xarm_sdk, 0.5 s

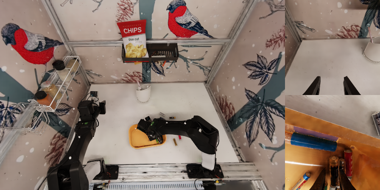R 228 -35 22, 33 -17 -93, 35 -89 29, 21. L 366 323 213, 92 -6 -39, -6 -100 1, 37. Camera -109 55 858, 63 0 -77, -1 -100 -1
right.set_servo_cartesian([228.0, -34.5, 21.7, 162.9, -13.6, 25.9])
right.set_gripper_position(207)
left.set_servo_cartesian([366.3, 323.3, 213.4, 178.9, -66.8, -2.3])
left.set_gripper_position(363)

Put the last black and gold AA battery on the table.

right.set_servo_cartesian([228.1, -35.0, 18.3, 162.4, -13.5, 26.1])
right.set_gripper_position(66)
left.set_servo_cartesian([366.3, 323.1, 213.7, 179.0, -66.9, -2.5])
left.set_gripper_position(364)
